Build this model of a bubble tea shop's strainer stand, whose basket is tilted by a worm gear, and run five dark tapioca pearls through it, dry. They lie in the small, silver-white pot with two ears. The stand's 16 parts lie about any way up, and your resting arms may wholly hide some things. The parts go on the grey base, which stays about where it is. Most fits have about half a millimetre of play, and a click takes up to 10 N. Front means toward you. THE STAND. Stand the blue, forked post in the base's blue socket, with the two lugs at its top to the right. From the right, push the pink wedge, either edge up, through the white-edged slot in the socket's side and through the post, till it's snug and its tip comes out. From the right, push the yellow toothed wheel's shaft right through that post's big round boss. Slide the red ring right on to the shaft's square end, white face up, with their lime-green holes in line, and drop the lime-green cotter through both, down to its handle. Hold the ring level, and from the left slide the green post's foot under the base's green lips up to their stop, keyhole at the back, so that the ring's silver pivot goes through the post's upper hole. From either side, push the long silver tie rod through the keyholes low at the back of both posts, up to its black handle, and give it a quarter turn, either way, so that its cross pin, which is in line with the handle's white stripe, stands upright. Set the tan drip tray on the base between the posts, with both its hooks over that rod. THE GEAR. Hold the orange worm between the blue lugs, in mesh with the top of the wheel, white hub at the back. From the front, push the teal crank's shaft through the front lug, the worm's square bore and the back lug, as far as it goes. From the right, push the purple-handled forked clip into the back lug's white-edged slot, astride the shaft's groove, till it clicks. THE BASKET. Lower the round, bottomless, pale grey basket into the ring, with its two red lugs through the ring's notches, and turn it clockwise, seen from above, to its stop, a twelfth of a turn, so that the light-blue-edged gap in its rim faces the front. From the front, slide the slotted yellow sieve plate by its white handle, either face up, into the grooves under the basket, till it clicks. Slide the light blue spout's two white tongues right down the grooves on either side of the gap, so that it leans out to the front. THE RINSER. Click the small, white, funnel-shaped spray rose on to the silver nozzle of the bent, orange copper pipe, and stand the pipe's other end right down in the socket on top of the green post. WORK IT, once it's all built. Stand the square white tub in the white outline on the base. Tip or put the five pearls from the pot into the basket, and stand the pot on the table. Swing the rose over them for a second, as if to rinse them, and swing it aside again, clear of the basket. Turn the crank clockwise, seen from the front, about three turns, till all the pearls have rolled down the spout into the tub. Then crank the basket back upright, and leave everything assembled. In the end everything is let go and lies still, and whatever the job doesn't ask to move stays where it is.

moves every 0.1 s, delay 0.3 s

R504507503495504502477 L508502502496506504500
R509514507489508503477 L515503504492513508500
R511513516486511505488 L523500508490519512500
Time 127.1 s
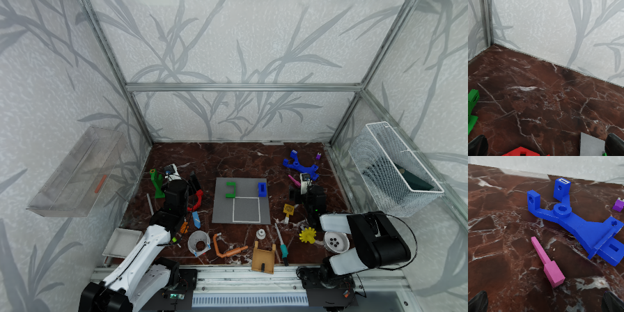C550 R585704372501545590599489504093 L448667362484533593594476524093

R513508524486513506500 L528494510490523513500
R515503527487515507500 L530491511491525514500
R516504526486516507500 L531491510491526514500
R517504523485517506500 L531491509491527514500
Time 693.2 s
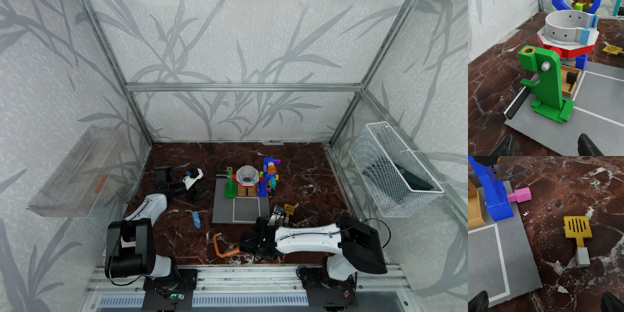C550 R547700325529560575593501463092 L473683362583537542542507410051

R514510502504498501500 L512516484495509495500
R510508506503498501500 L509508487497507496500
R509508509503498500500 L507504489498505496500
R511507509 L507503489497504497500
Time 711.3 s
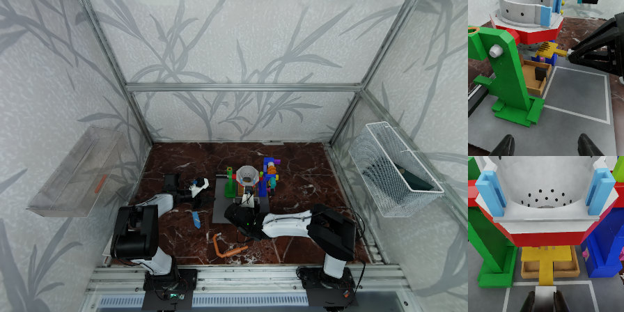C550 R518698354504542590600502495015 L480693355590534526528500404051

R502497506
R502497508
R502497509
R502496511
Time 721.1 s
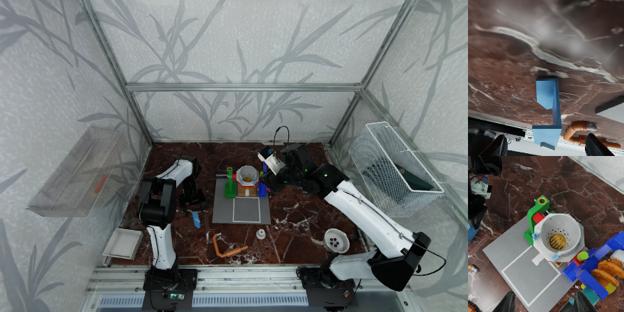C550 R532650351450571550570499571049 L458708337509588453591512540062

L502509500
L502508498501500499500
L501507498
L502505501
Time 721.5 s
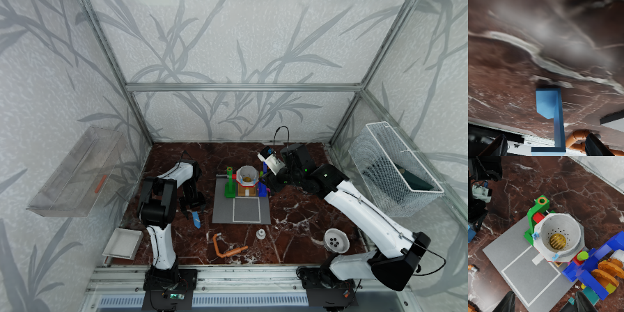C550 R532650351450571550570499571049 L458711336509588453591512540062

L502504503
L502503504503500499500
L502503504503500499500
L502502503
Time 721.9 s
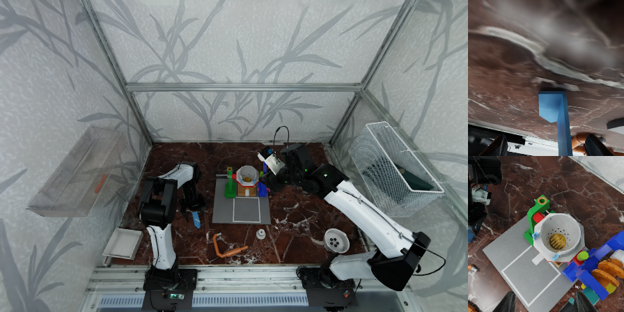C550 R532651351451571550570499571049 L458712334508587452591513540062

L502502503
L502501503
L502500503
L501499502
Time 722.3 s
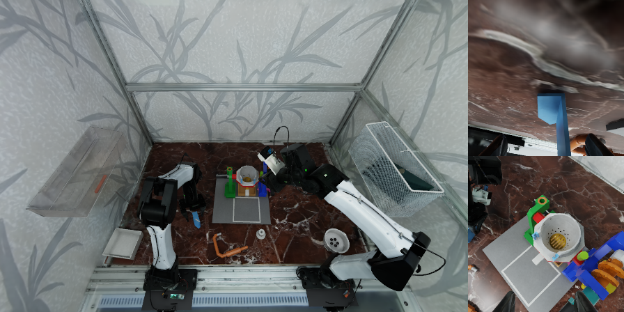C550 R532651351451571550570499571049 L458713334509587452591513540062

hold
hold
hold
L500498500500500499460
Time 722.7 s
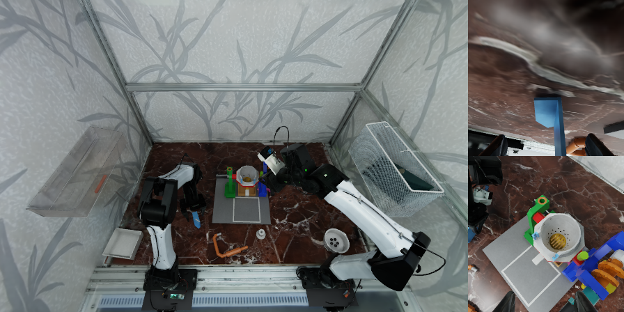C550 R532651351451571550570499571049 L458714335509588454591512540062

L500499500500500499460
L500499500500500499460
L500499500500500499477
L500499500500500500479
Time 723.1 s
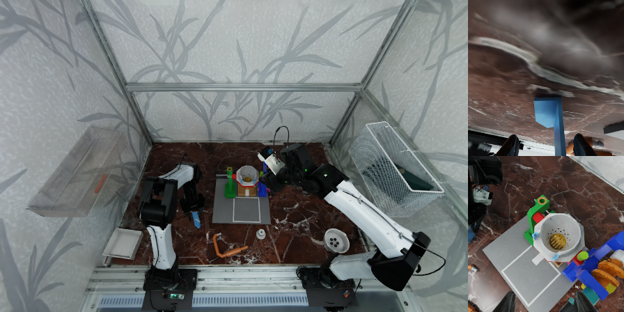C550 R532651351451571550570499571049 L458714335509588454591512540044

L501499500500500500479
L501499500500500499479
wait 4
L501484495498501499490
L501468490495501498490
L505453492499504495490
L508445496505506492490
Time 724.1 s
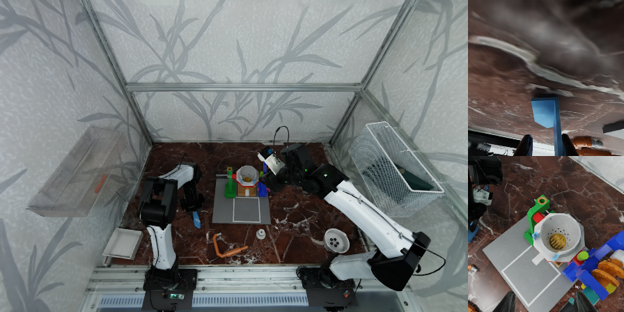C550 R532651351451571550570499571049 L458713335509588453591512540022

L511447497511509489490
L512451496514512487490
L514459497515513487490
L514465500517514487490
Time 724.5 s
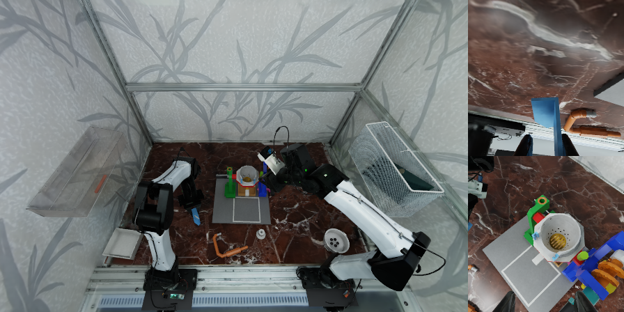C550 R532651351451571550570499571049 L460701335513590457592505538022

L515469503518514487490
L515470505520515487490
L517473509521516487490
L519475514522517487490
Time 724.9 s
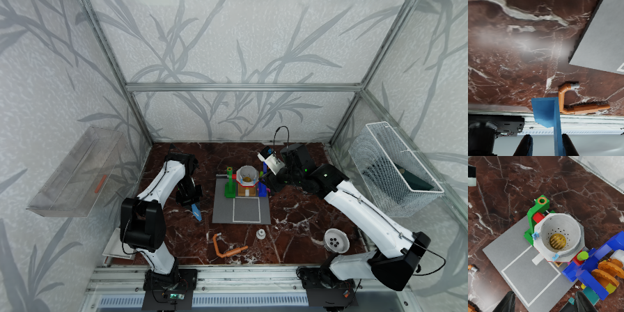C550 R532651351451571550570499571049 L463688334519594470595490528022

L521478519522518487490
L522480523523519487490
L524480526524520487490
L525479528525520487490
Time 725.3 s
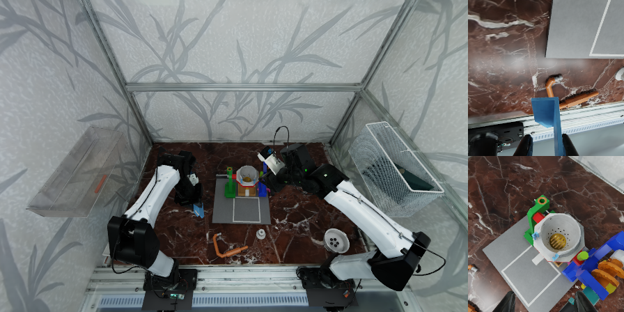C550 R532651351451571550570499571049 L467678333528595486596473509021

L527479531526521488490
L528479533526521488490
L529479534526521488490
L529478535527521488490
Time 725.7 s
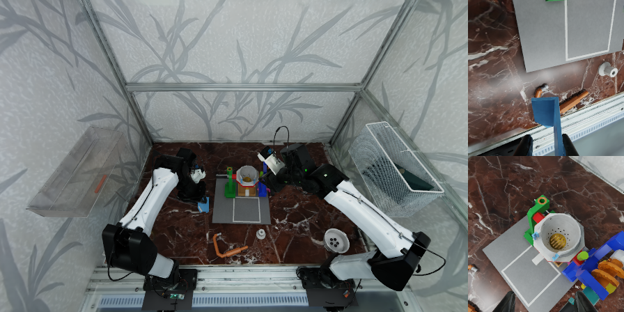C550 R532651351451571550570499571049 L473674336536593497592464486021

L529478536527522488490
L530477536528522488490
L531477536528522488490
L532478536528522489490
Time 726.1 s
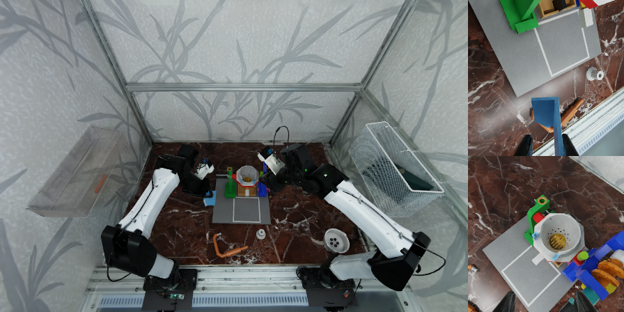C550 R532651351451571550570499571049 L479670342545589506584461462021

L533477536528522489490
L533477537528522489490
L533478535529521489490
L533478534529521490490
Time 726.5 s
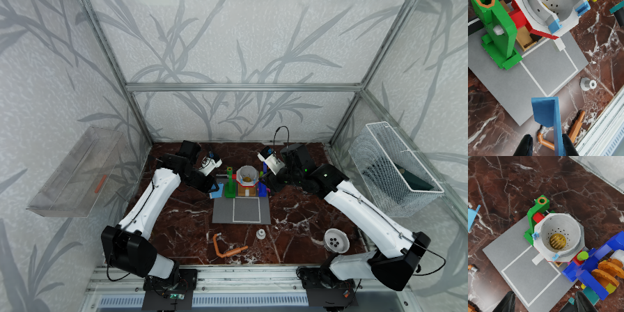C550 R532651351451571550570499571049 L486665347554583515571464439021

L532477532529521490490
L532479530529521491490
L531478529529520491490
L532477528530520490490
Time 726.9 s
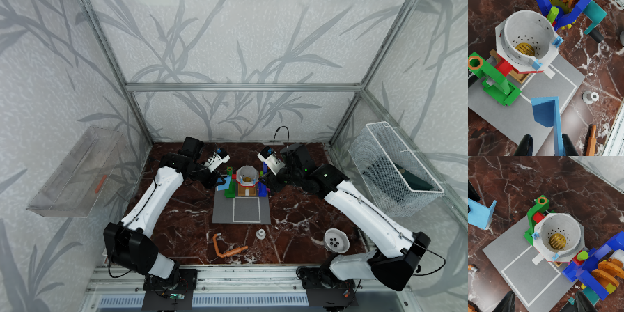C550 R532651351451571550570499571049 L493661353563575520555475420021

L531477526530520490490
L531478525531519490490
L530479523531519491490
L529482520531519491490
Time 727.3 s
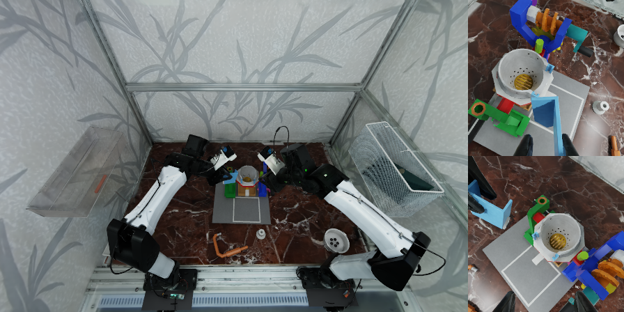C550 R532651351451571550570499571049 L499657357571566523539490408021

L528485518531518491490
L527488516531518491490
L526490513532517491490
L525490511533517491490
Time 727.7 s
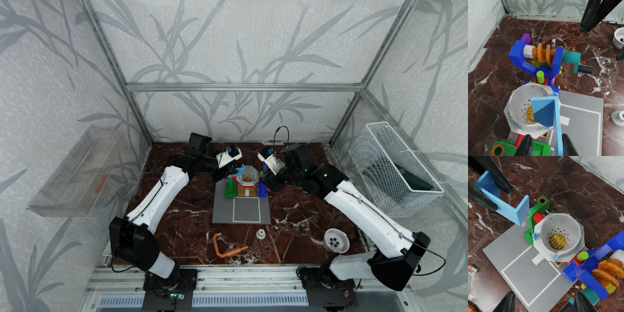C550 R532651351451571550570499571049 L505652360578557526525509404021

L523494507533516491490
L522493504535516490490
L519497500533515490490
L516497496532514490490
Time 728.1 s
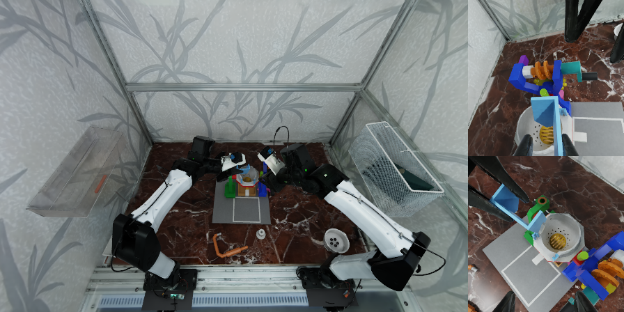C550 R532651351451571550570499571049 L510653361585547525511530405021

L513498497528512491490
L511497499525509492490
L509494502521507493490
L508495504515505494490
